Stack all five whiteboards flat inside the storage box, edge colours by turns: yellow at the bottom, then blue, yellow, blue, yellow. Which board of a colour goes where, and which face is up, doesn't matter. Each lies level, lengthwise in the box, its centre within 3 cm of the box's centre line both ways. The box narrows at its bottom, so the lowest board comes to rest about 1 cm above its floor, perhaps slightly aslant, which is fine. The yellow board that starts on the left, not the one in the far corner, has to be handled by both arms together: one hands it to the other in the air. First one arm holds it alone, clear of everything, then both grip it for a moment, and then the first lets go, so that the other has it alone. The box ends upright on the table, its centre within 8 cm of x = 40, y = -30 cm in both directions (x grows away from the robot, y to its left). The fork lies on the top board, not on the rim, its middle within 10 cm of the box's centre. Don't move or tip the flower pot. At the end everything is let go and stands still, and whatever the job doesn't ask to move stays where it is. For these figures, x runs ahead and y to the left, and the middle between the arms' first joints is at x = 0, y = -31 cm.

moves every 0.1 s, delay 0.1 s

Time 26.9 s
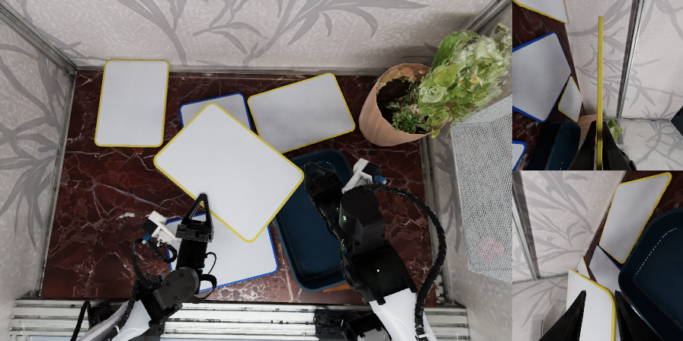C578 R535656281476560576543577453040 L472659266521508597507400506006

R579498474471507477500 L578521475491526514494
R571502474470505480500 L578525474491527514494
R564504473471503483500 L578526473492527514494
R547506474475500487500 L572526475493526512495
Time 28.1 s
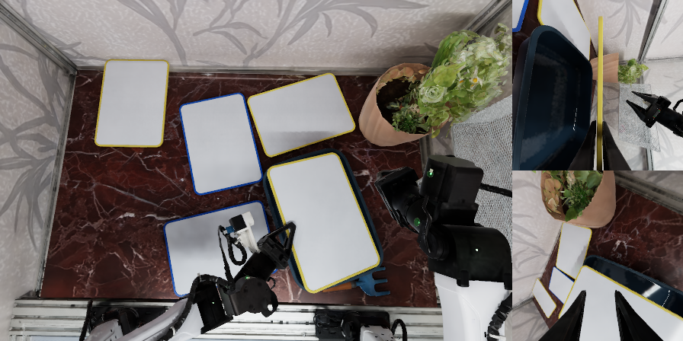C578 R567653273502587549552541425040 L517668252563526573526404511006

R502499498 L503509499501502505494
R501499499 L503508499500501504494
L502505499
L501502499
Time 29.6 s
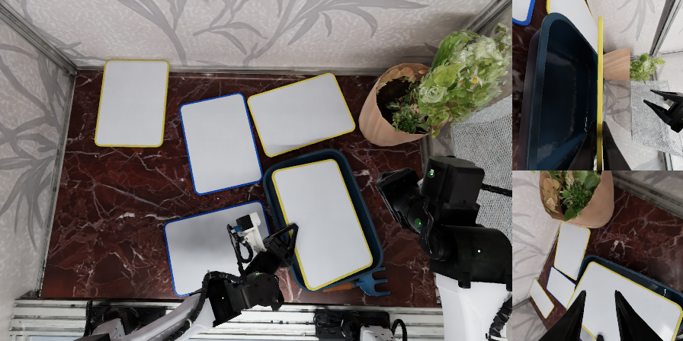C578 R568652273504588548553539425040 L520679252562532571535407512006

L503524505502497498494
L502515505502497496494
L501509504502497496495
L500505504502497497494
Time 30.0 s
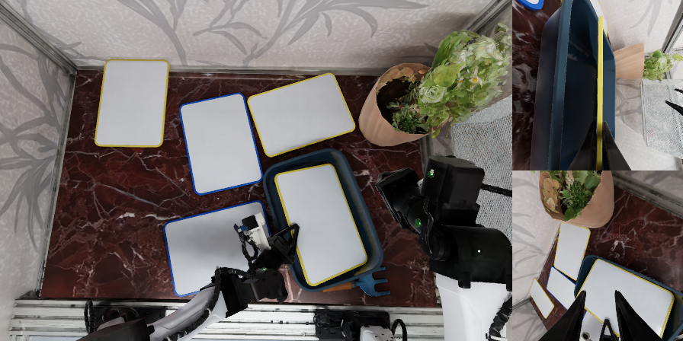C578 R568652273504588548553539425040 L522689252561534571537408512006

L499501503501498500514
L499500503500498504500
L499499503497498511514
L497503502495498519500
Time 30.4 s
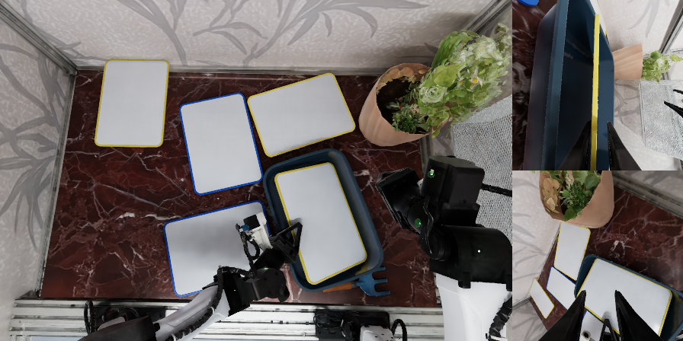C578 R568652273504588548553539425040 L524688253561533572536408512019

L491509499492499528508
L484514497490499533507
L477519495489499538506
L472525493488499542500
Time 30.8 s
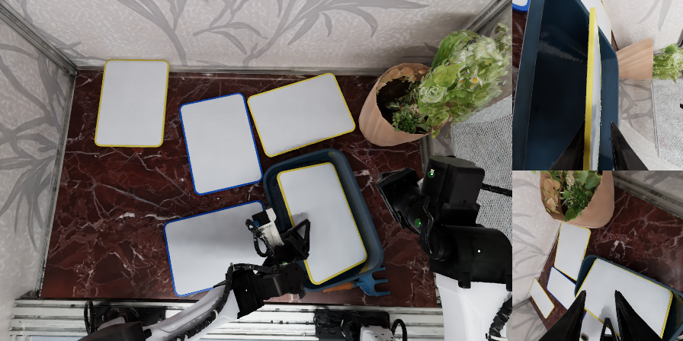C578 R568652273504587548553540425040 L527686254554547570551416517027

L470530492487499544500
L469538492487500547500
L464542490488500544500
L459539489489500540500
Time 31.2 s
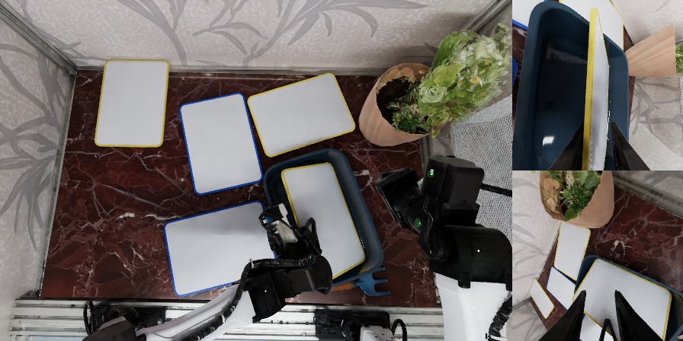C578 R568653273504588548553539425040 L528685255537568564574437524029

L456521488492499532500
L459502489494499525500
L464491491496499519500
L467485493497499515500
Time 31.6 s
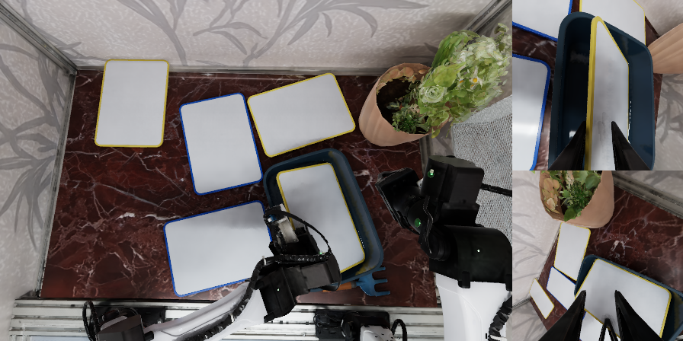C578 R568653273504588548553539425040 L522685252523577559584454527029

L471489494498499512500
L475492495499499510500
L478495496500499509500
L479499497500499508500
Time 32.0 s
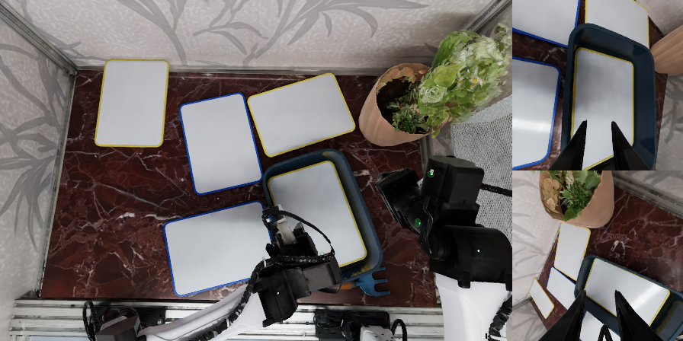C578 R568653273504588548553539425040 L520682252521579558586457528029

L480500497500499508500
L480500498500499508500
L481501498500499507500
L485503498500499506500
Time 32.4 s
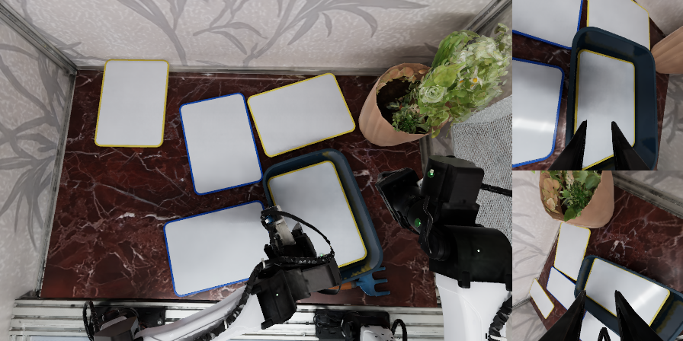C578 R568653273504588548553539425040 L519681251519579558587459528029

L489506499499500505500
L493507499499500504500
L497505500
L499503500
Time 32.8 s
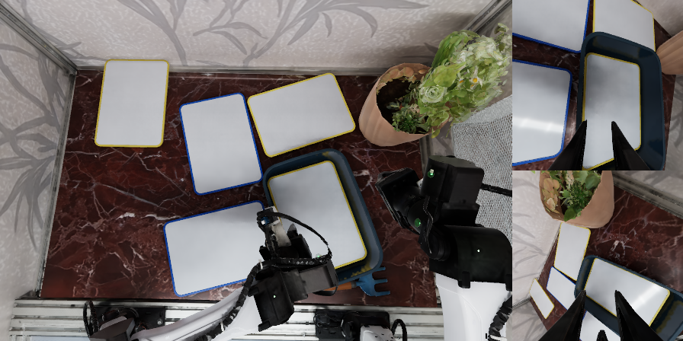C578 R568653273504588548553539425040 L515681251515580558588463528029

L501502501
L501502501
L501502501
L501502500
L502502500
L502502500
L501502500
L501502500
L501502500
L501502500
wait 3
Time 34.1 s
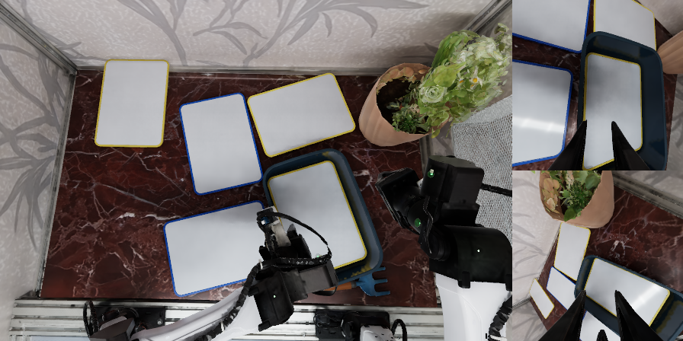C578 R568653273504588548553539425040 L515681251515580558589463528029

R494502505499497500500 L494500505498500502500
R488503510499494499500 L487499509497501503500
R473508521497488497493 L473498519493502506500
R459512532497482495493 L458497527488503509500
R445516539497477493490 L444495535484505510505
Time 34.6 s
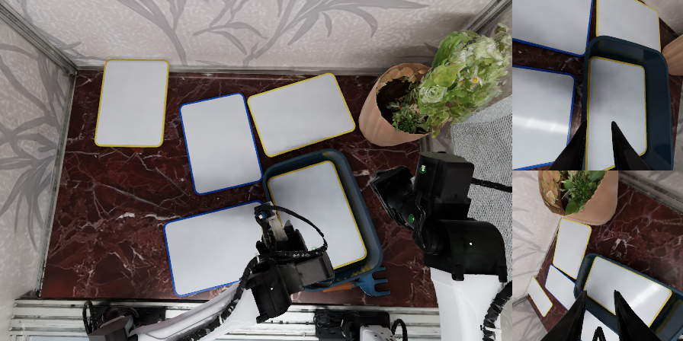C578 R561655277501589546559537428033 L510683256510583555590469529029

R440519541497475492493 L437493536481507509505
R437521538498475491490 L437494534480510506506
R435522535499475491493 L438499531479512504500
R433525528499475491491 L441505529479513501500
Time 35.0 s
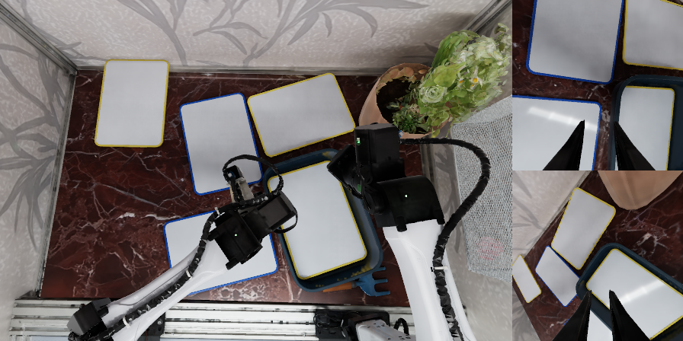C578 R544662287495591541576530442023 L491684271503591542592481533035

R432526524500475491494 L443508528479513498500
R431528518500476491492 L446511528480514495500
R431530514500476491494 L449515529481514492500
R430532509500476492494 L454521531483514489505
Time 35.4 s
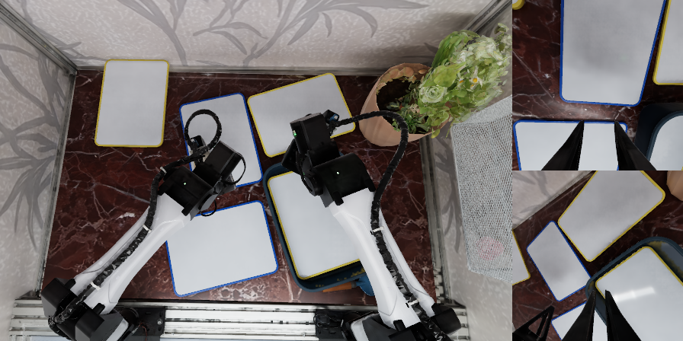C578 R518673293492593537591522466010 L466687286505597523594488531036

R431534505500477492500 L456526532485513487505
R431536499501477492500 L461527529488512486500
R432537495501477491500 L467524528490511485500
R433538490501477492496 L480517520493510486500
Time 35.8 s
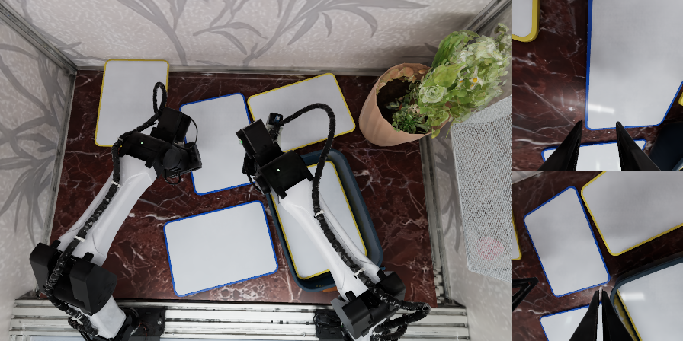C578 R499682292490594534598516485005 L449697297513598511595484528040

R433539487501478492500 L490511514496509488500
R440538484501480492500 L501503504497507491500
R445536483501481493500 L507498501498506493500
R460529486501485494500 L510496500499504494500
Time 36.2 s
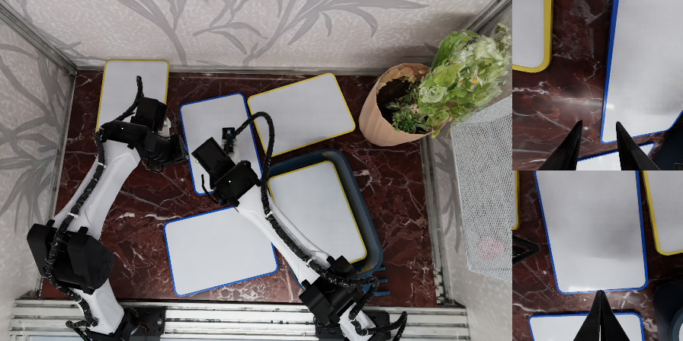C578 R478694287489594531599509508000 L442702302521598506595478524040

R472522491501489495500 L508497499498502495500
R485513497501493496500 L508498499498501495500
R492508501502496497500 L507498499498501495500
R498506502501497497500 L506499499498501496500
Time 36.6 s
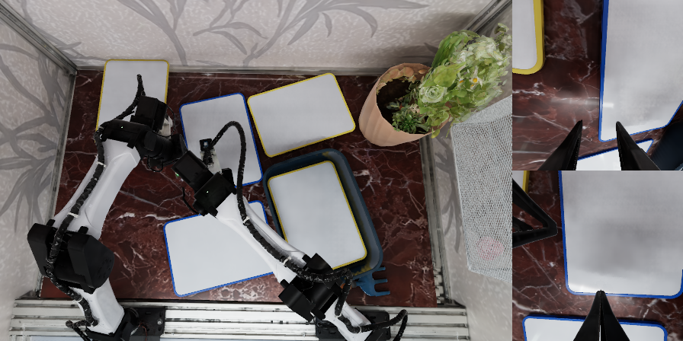C578 R469699284488594531598507518000 L444701302524597506594475522040

R499507502500498497500 L504500499
R499507501500498498500 L502500499
R499507501
R501508500499499497500
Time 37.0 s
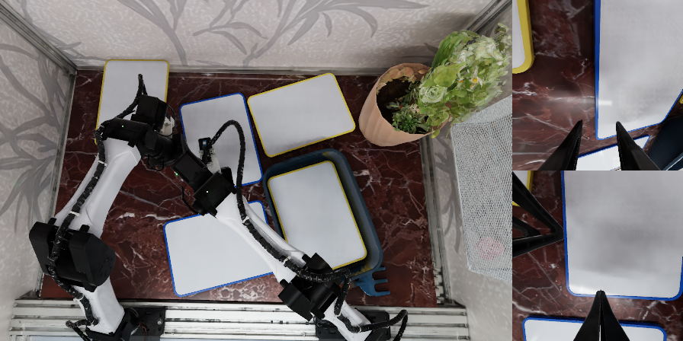C578 R469699284488594532598506519000 L445701302526596504594474522040

R500507499
R500504499
R501500497
R501498498
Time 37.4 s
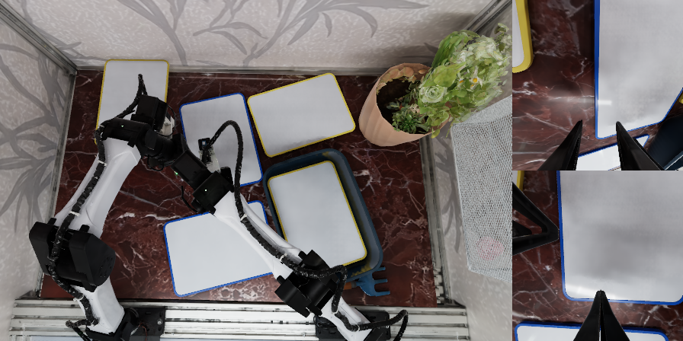C578 R469702285490595531598504519000 L445701302526596504594473522040

R500498498
R499498499
R499498499
R499497499
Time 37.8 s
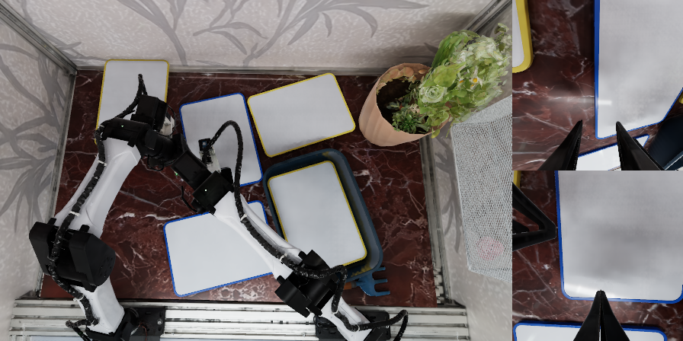C578 R469701284490595530598504520000 L445701302526596504594473522040

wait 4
R500504501
R500512501
R500521501
R501529500
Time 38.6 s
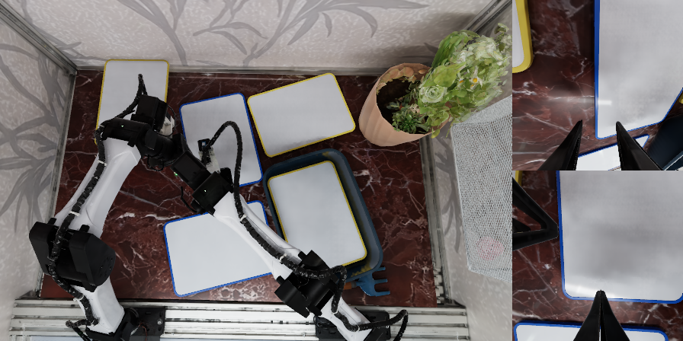C578 R469703284491595530598504520000 L445701302526596504594473522040

R501529500499500500500
R500526500499500500500
R499525500499500500500
R502530498497500498500
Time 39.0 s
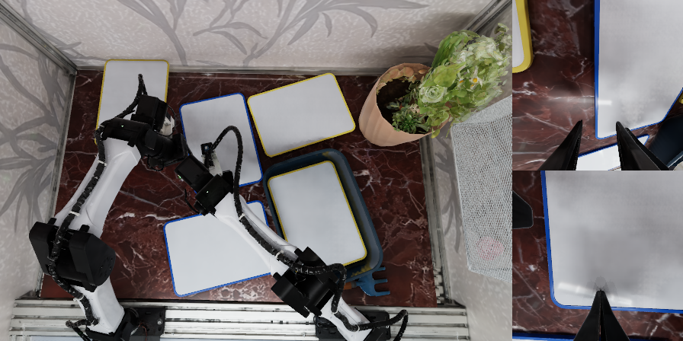C578 R469708283491595530598503520000 L445701302526596504594473522040

R503533496496500497500
R504535495496500497500
R504535488495500497500
R505535481495500496500
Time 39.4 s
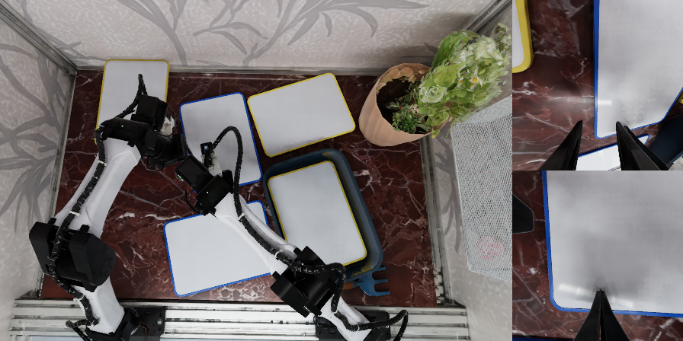C578 R468709284490594532598504520000 L445701302526596504594473522040

R506535474493500495500
R507534469492500495500
R507534466490500495500
R507533463489499495500
